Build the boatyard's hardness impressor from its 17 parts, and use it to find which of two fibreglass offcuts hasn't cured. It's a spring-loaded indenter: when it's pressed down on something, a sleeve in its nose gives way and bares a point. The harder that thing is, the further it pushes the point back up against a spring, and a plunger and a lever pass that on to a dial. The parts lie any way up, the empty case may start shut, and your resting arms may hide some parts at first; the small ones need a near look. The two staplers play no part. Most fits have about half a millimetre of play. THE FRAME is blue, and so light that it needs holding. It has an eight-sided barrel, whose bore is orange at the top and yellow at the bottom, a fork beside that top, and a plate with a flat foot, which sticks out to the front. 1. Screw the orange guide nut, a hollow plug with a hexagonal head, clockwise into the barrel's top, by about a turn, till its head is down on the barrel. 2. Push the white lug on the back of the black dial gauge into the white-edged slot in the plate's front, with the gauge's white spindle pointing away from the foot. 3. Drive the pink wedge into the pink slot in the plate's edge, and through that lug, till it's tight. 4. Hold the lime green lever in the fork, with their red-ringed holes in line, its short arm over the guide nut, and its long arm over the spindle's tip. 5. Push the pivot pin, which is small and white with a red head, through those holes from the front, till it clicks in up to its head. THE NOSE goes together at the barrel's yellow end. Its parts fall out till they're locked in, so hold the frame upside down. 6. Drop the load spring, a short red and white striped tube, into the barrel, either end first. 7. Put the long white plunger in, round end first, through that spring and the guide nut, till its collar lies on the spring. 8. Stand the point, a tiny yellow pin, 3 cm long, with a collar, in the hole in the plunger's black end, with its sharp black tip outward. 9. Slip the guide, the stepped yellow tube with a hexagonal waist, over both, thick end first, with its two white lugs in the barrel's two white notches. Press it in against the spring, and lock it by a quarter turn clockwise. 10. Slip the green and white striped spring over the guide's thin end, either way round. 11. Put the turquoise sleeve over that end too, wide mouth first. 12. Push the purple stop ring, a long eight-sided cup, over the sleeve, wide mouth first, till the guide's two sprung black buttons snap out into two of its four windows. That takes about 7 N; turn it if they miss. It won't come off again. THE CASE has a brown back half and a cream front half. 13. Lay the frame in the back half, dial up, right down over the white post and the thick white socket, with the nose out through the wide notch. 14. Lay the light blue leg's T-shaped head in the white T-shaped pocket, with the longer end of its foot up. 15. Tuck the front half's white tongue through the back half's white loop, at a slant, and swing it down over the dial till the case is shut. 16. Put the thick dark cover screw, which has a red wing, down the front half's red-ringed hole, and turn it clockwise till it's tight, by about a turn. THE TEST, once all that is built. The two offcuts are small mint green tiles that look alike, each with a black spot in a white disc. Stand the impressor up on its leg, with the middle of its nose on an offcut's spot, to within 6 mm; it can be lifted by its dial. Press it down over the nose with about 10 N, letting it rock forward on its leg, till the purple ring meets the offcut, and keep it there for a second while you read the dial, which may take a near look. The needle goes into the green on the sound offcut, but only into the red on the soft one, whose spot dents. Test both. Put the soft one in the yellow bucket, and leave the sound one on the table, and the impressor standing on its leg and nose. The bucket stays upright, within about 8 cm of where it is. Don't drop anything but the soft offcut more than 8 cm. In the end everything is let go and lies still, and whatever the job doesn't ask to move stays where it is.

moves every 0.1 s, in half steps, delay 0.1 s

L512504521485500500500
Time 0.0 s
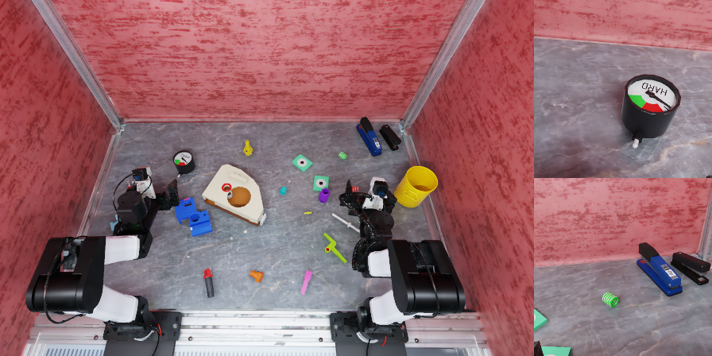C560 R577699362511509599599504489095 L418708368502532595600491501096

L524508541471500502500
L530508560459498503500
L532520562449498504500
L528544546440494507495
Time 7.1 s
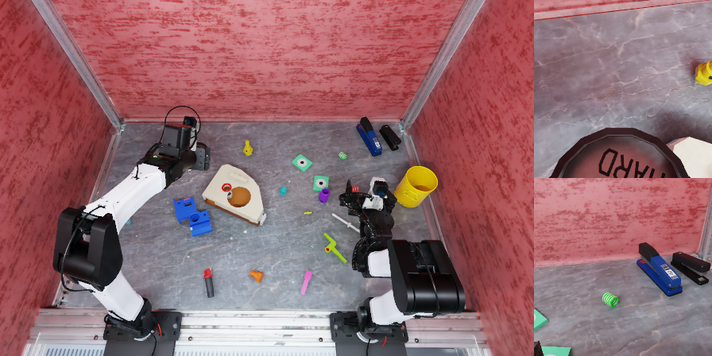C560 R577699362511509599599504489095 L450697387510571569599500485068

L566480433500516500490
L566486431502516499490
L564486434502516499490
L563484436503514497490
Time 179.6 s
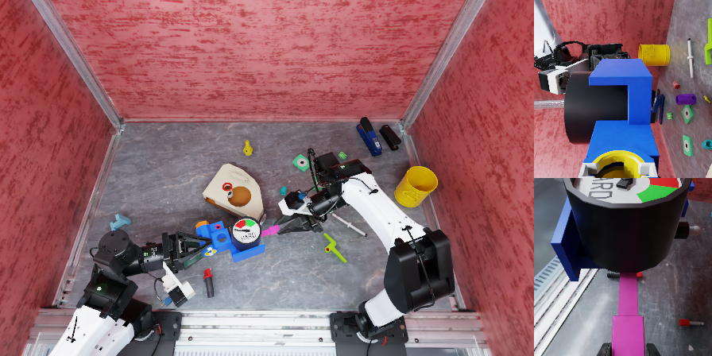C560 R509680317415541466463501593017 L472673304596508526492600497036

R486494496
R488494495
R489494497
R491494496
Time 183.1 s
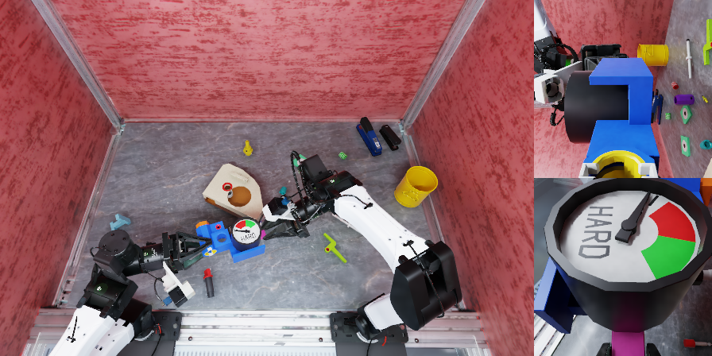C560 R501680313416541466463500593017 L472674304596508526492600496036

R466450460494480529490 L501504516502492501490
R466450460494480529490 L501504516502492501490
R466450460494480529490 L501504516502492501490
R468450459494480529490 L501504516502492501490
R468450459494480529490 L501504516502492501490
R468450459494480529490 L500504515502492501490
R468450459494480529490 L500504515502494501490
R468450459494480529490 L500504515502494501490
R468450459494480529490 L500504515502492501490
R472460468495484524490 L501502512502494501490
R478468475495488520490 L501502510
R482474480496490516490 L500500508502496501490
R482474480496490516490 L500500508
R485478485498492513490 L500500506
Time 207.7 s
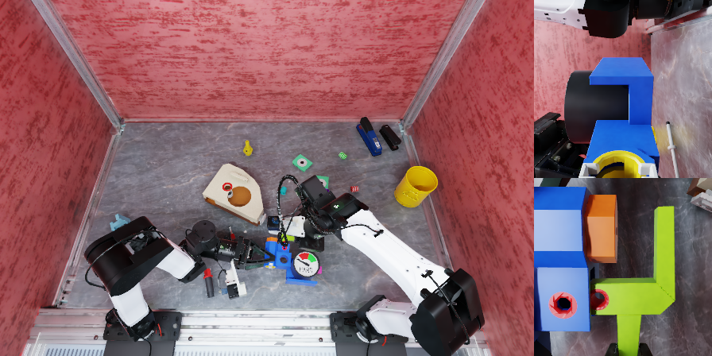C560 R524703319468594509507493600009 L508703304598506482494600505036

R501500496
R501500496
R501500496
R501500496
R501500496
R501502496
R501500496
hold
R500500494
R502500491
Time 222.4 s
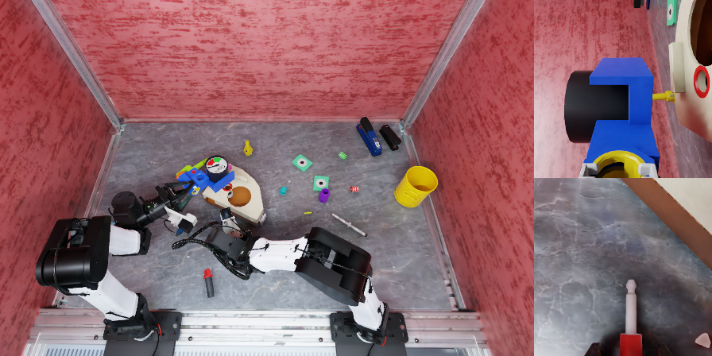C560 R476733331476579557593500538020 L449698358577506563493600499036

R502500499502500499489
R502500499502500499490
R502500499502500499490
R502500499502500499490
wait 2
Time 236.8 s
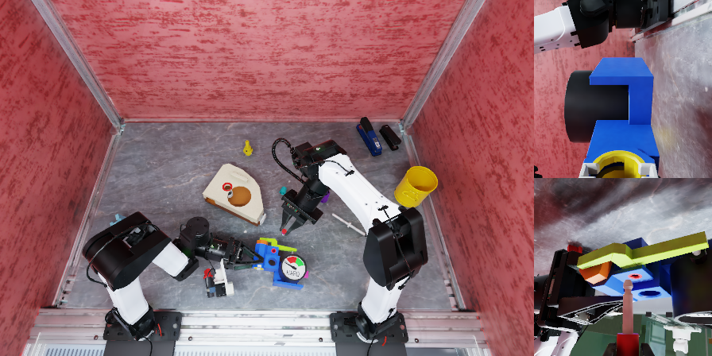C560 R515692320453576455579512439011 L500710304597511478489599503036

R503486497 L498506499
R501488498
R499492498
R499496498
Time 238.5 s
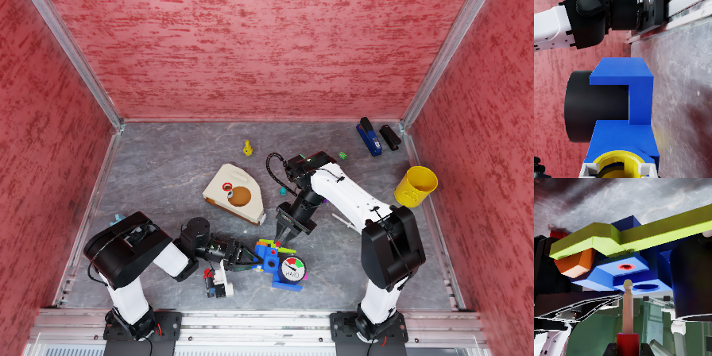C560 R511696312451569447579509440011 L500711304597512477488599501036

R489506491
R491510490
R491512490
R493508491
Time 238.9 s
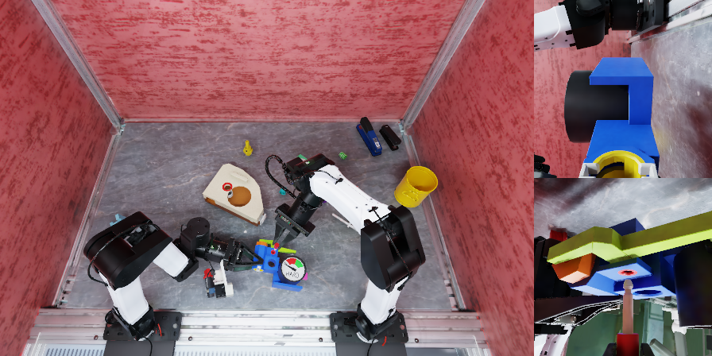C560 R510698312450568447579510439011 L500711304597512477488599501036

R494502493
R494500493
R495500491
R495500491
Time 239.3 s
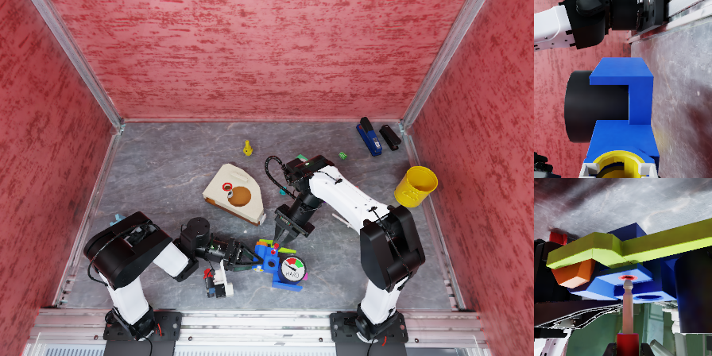C560 R510698312450569447579510439011 L500711304597512477488599501036

R496500493
R497498497
hold
hold
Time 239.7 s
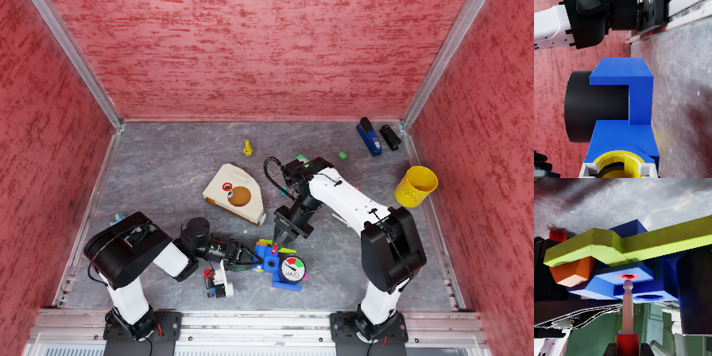C560 R509698311450569447579511440011 L500711304597512477488599501036

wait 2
R510494505
R518488513
R518488513
R521484517
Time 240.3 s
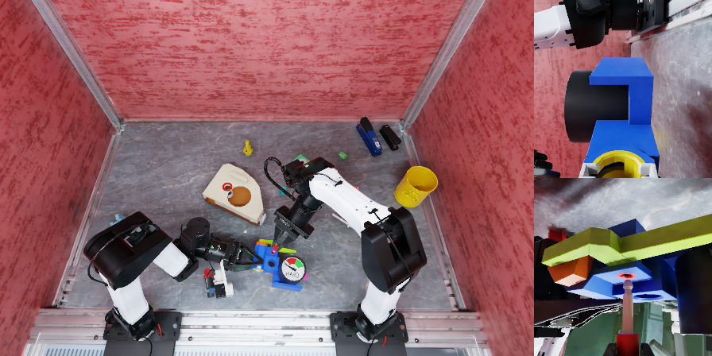C560 R510698311450568447579511440011 L500711304597512477488599501036

R526482518
R531482520
R533482522
R527490515
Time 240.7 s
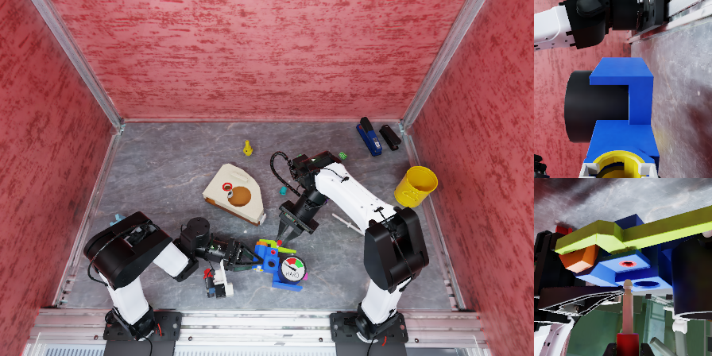C560 R512694314448568449578514439011 L500711304597512477488599501036

R521500507496498495490
R515506502496498493490
R512508505496498493490
R512510505496498495490
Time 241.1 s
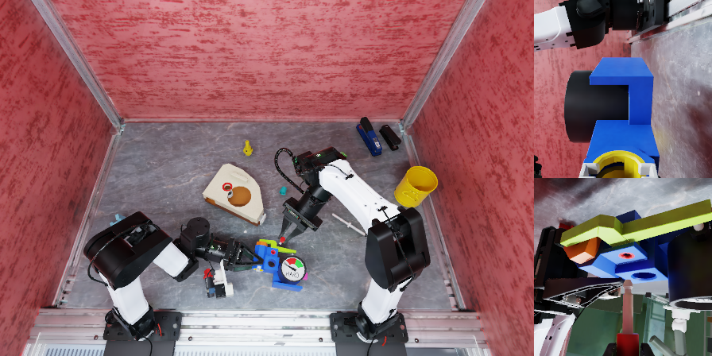C560 R514693315447568449578514439011 L500711304597512477488599501036

R512510505496498495490
R510508505
R505508505
R501502504
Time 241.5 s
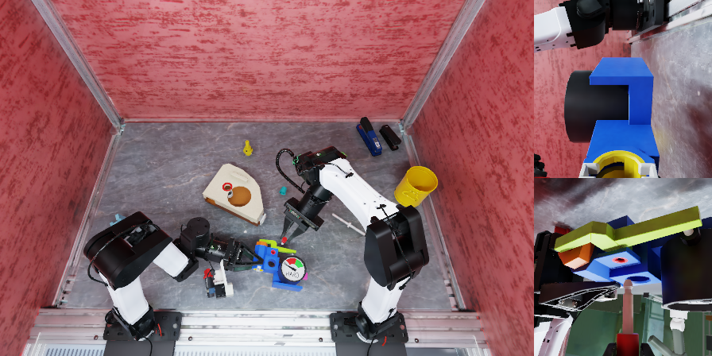C560 R515694315449568447579512439011 L500711304597512477488599501036

hold
hold
hold
hold
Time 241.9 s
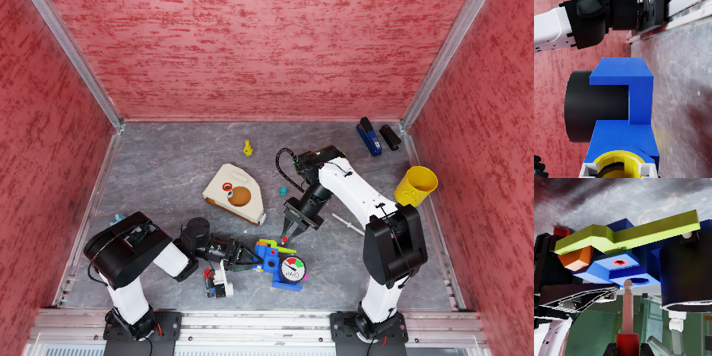C560 R515694315450569447579511440011 L500711304597512477488599501036

hold
R499502498
R499502496499500498490
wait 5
R499500498
R500500500
hold
hold
hold
hold
R498502499
R498504499500498500490
R495506497
R495506497499496502490
R493508496
R493510496499494502490
R493510496499494502490
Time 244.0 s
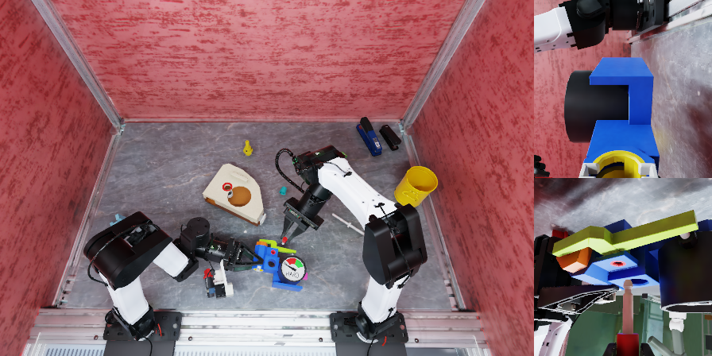C560 R515694315450569447579510440011 L500711304597512477488599501036

R491512496499494502490
R491510496499494504490
R491510496499494504490
R491510496499494504490
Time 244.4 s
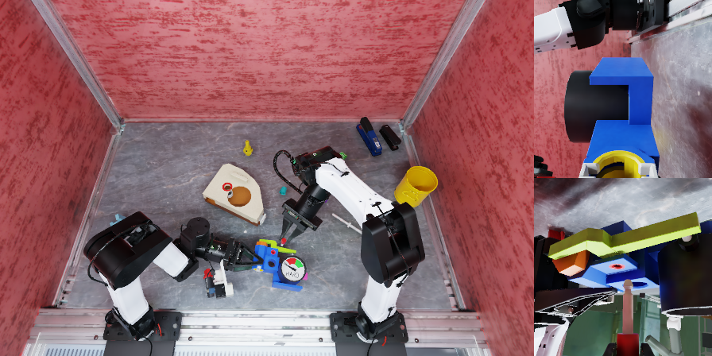C560 R514695314451568445580510441011 L500711304597512477488599501036

R491510496499494504490
R491510496499494504490
R491510496499494504490
R491510496499494504490
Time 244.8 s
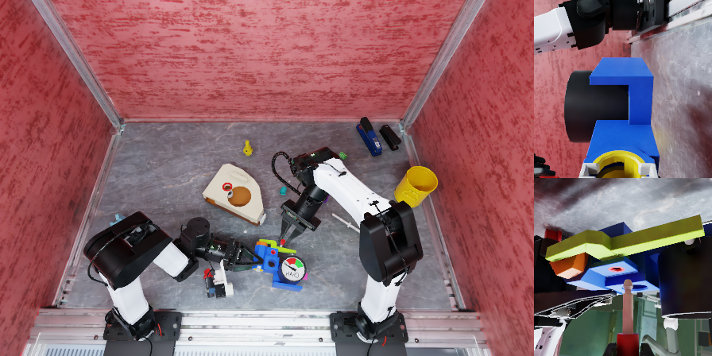C560 R514696314452568444581509442011 L500711304597512477488599501036

R490510495500494506490
R490510495500494506490
R490510495500494506490
R489510497497494505490
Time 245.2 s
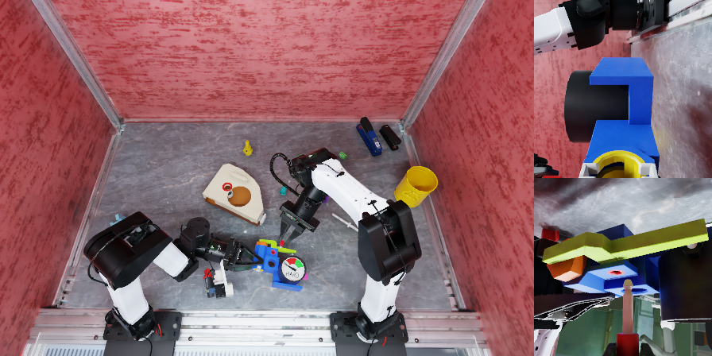C560 R513697314453568443582510444011 L500711304597512477488599501036

R488510495497496505490
R488510495497496505490
R488508495500496506490
R488508495498496507490
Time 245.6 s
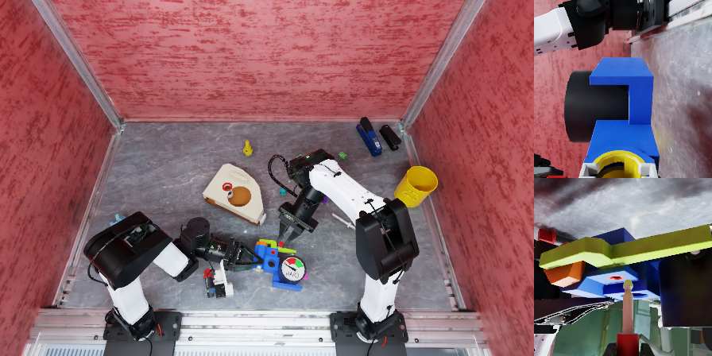C560 R513698313454567442583510445011 L500711304597512477488599501036

R488510495498494507490
R488510495498494507490
R488508495498494507490
R488508495498496507490
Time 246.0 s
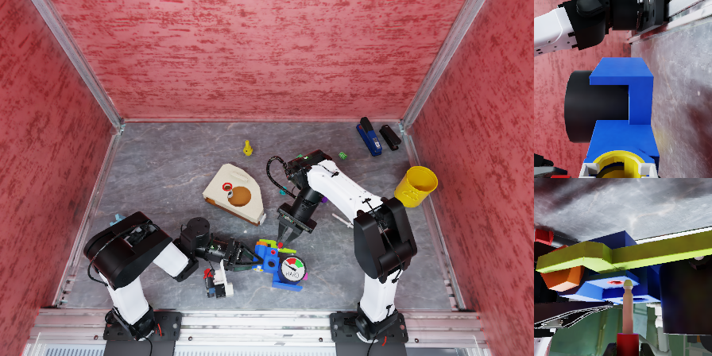C560 R512699313455567441584510447011 L500711304597512477488599501036

R488506493498496507490
R488508493498496507490
R488510493496496507490
R488510493496496507490
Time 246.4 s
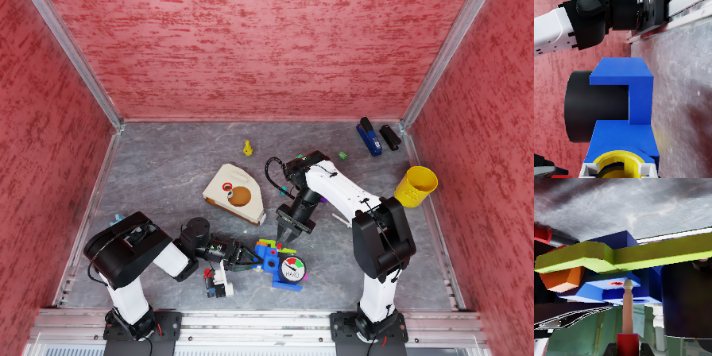C560 R512699312455567440585510448011 L500711304597512477488599501036

R488512495495494505490
R488512493497494505490
R488512493497494505490 L502496501
R488510493498494507490 L503494503
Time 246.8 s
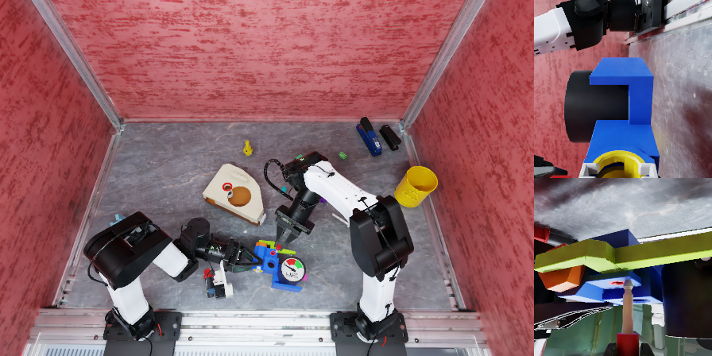C560 R511700312456566439585510449011 L500711303597513477487599500036

R488512493498494507490 L503494503
R490512495497496505490 L503494503
R490512495497496505490 L503494503
R493512496497496505490 L503494503
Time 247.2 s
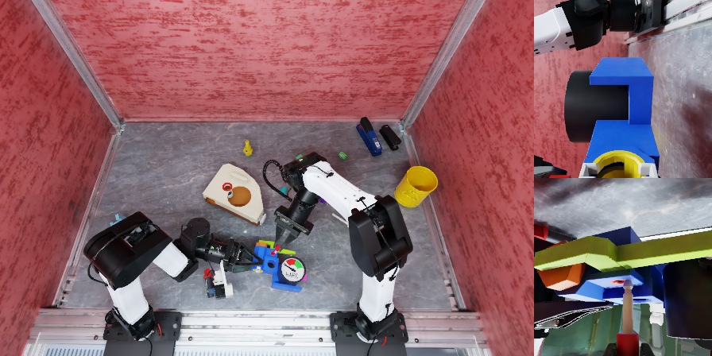C560 R511700311456565438586511450011 L500712303597513477487599499036

R493512496 L501494504
R493512496 L501494504
R493512496 L503494503
R493512496 L503494503
R495510497 L503494503
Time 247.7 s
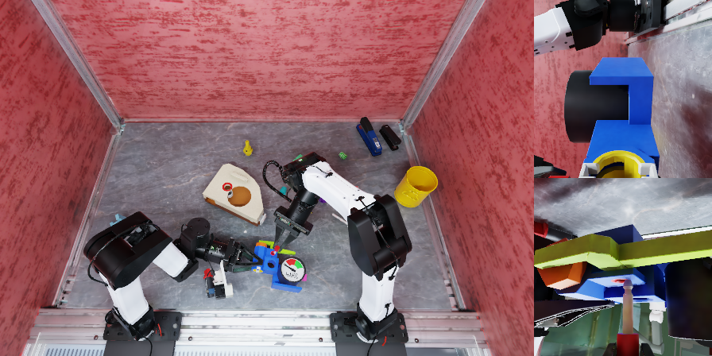C560 R510700311455564438586512450011 L500712303597513477486599499036

R495510497 L501492504505500496490
R496510499 L503492503505500496490
R498510501 L503492503505500496490
R498510501 L503492503505500496490
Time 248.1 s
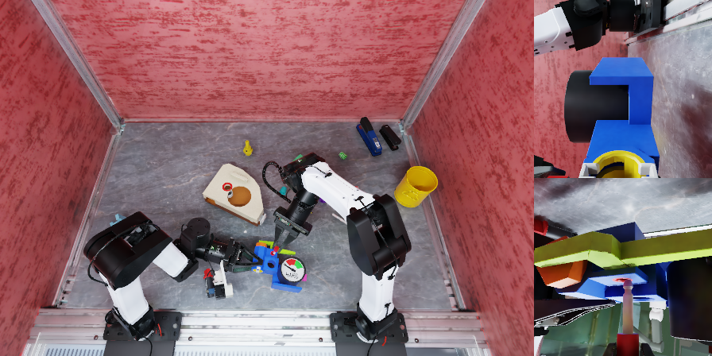C560 R510700311454563437586512450011 L500712303596513477486599499036

R498510501 L501492504
R498500501503508497490 L503494503
R498490499507516494490 L503494503
R496488501510522491490 L503494503
R495482504516526489490 L502492506505500496490
R495488505514518492490 L501496504
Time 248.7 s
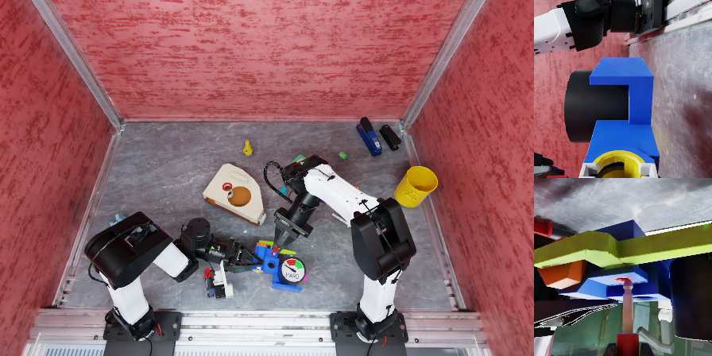C560 R509699310451564440582510444011 L500711303597512477488599500036

R496494507511512495490
R499500511507506496490 L499506498
R501502510507504496490 L499508496495500504490
R501502510510502497490 L497508497495500504490
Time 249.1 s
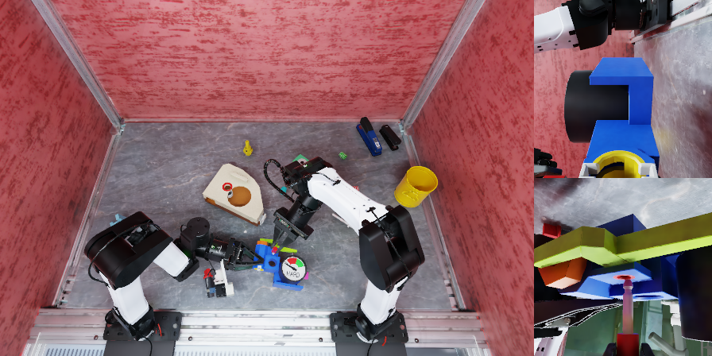C560 R509698310450566444579509440011 L500710304597511477489599503036

R501502510510502497490 L497508497
R500502508510500499490 L497508497
R500502508511500501490 L499506496
R500500508511500501490 L499506496
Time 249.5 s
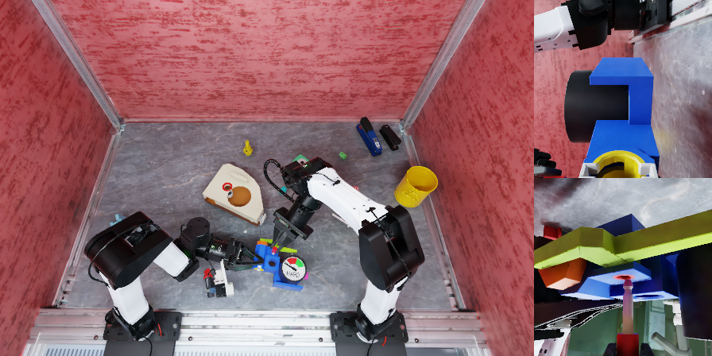C560 R509698310450566444578508438011 L500710304597511477489599502036

R502500508509500502490 L497506497
R502498508506500500490 L497504497
R502498506 L497504497
R502498506 L498504494
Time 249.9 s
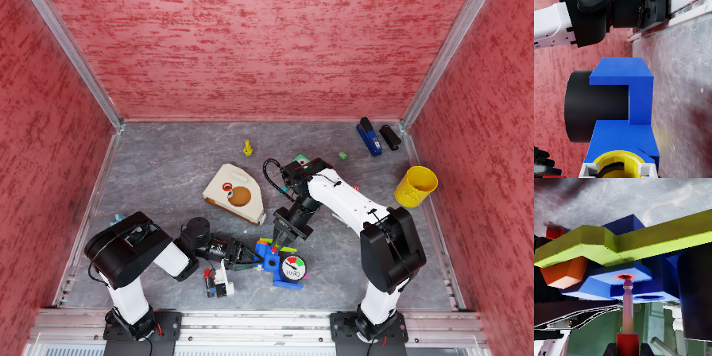C560 R508698310449567446579510439011 L500710304597512478489599502036

R501498504 L498504494
R503498503 L498504494
R503498503 L498504494
L496504495
L497504497
R504496505502502499490 L499504496
R507494509501504498490 L498504494
R507494509 L498504494
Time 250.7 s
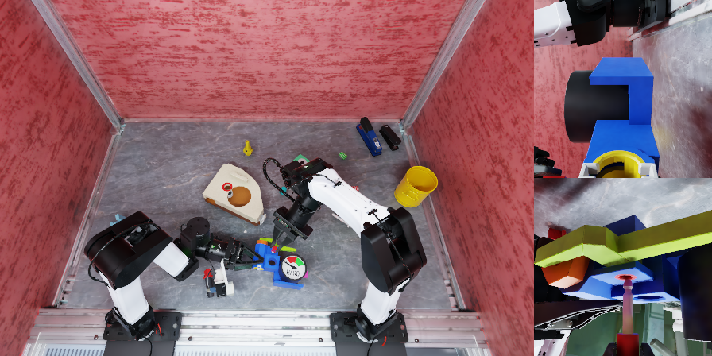C560 R508698310449568447579511439011 L500710304597512478489599502036

R506494507 L497504497
R505494505 L499502496
R502492501 L498504499
R502492501 L499504498
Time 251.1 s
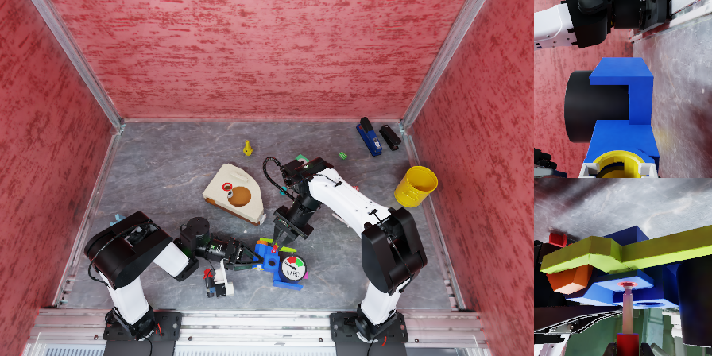C560 R509699311450570448579511440011 L500710304597511478489599502036

R502492501 L498504499
R502492501 L499504498
R502492501 L498504499
R502492499 L499504498
R502494499 L499504498
R501498496 L499504498
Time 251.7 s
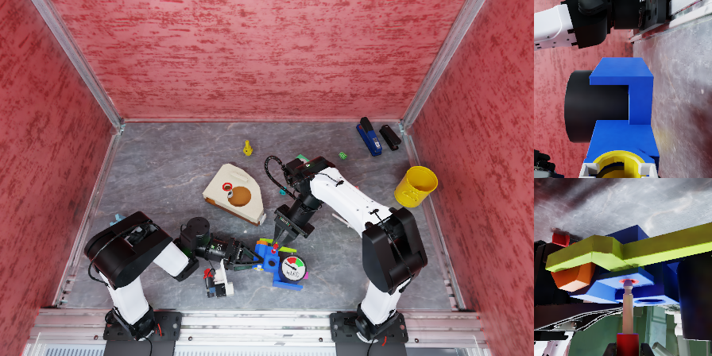C560 R509698312450570449578511438011 L500710304597511477489599502036

R497498490 L499504502
R497496490 L499504504
R495496491 L502504506
R498496492 L502502506
R498496492 L502502506
R498496494 L502502506
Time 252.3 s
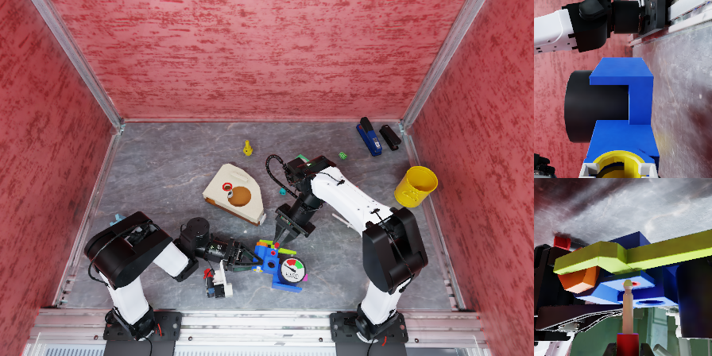C560 R510698313450570449578511438011 L500710303596511476489599501036

R498498494 L502502506
R496498495 L502502506
R497498497 L501500504
R497500497
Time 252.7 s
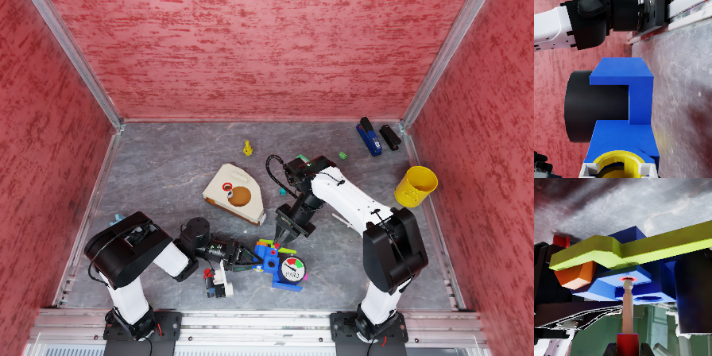C560 R510698312450570449578510438011 L500711303597512477488599501036

hold
hold
hold
hold
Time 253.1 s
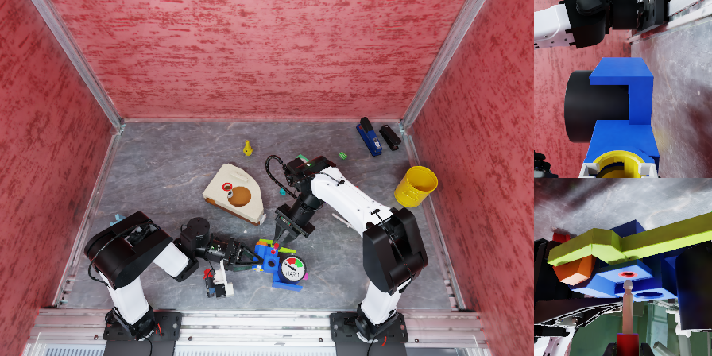C560 R510698312449569448578510438011 L500711304597512478488599501036

hold
R496504495
R493506491499498502490
R493506491
R493504498
R495502504
R497502505
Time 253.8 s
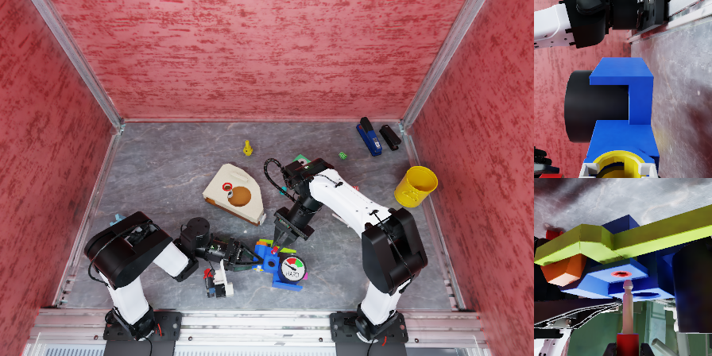C560 R509698310450568447578509438011 L500711304597512478488599501036

R497502505
R497502505
R497500505
hold
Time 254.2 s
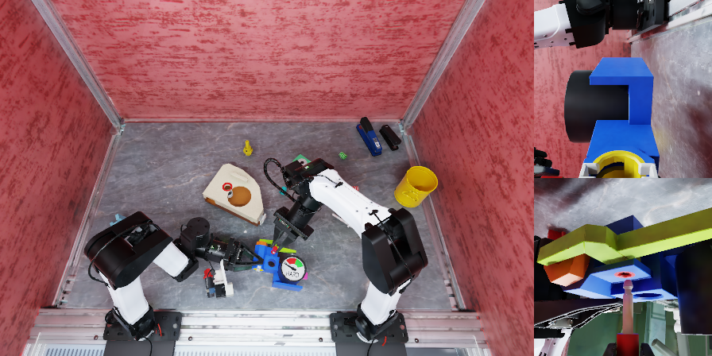C560 R509698310449568447578510438011 L500711304597512478488599501036

hold
hold
hold
R503500503
R504500505
R504500505
R503500503
R503500503
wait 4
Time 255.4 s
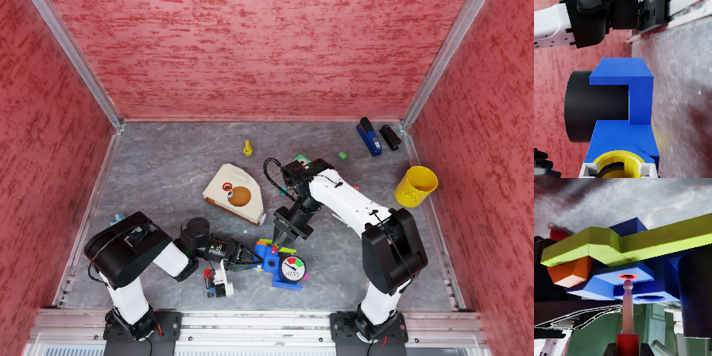C560 R509698311449568448578511439011 L500711304597512478488599501036

hold
hold
hold
hold
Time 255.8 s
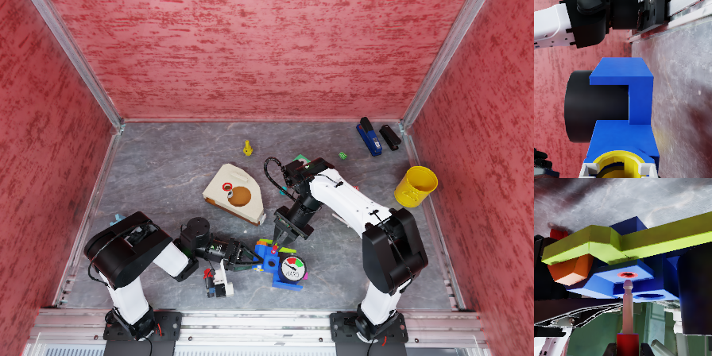C560 R509698311449568448578512439011 L500711304597512478488599501036

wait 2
R500504500
R500504500
R501506502
R501508502
R501510502498498499490
R499510502
R499510502
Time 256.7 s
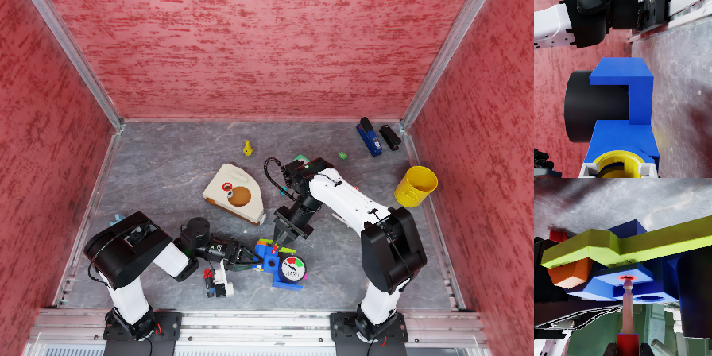C560 R509699311449568447578511439011 L500711304597512478488599501036

R500508500
R500504500
R500504500
R500504500
R500504500
R500504500
R500504500
R500504500
R500504500
R500504500
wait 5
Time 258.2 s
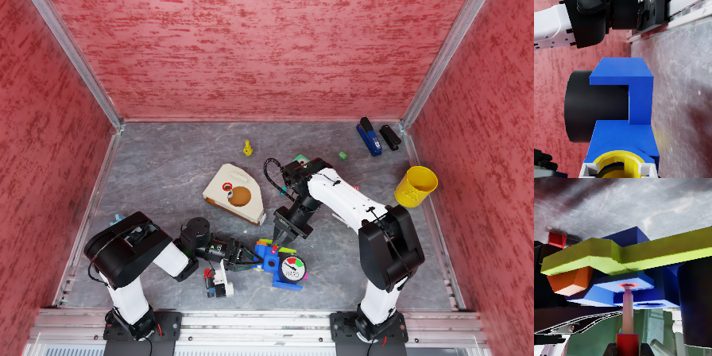C560 R509700311450568446579510439011 L500711304597512478488599501036

hold
R500504500
R500504500
R500508500498498499490
R501510502
R501510502
R500506500498498499490
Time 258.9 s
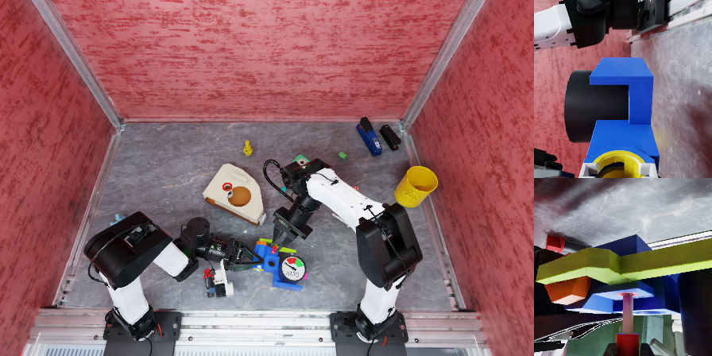C560 R509701311450567445579510439011 L500711304597512478488599501036

hold
hold
hold
hold
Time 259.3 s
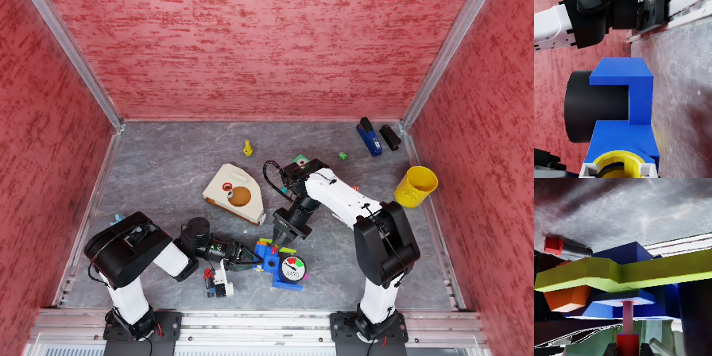C560 R508702311450567445579509440011 L500711304597512478488599501036

hold
hold
hold
hold
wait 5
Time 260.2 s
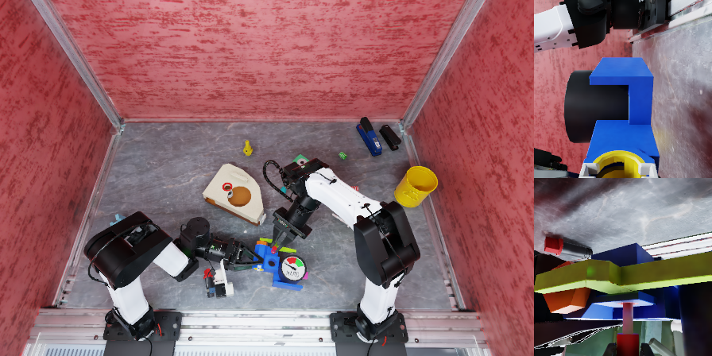C560 R508702312451567445579509440011 L500710304597511478489599501036

hold
R499502498
R497506497502500499490
R497510497
R498512499
R497516497504500501490
R497518497
R497518497506502500490
R498514499506502500490
R498512499
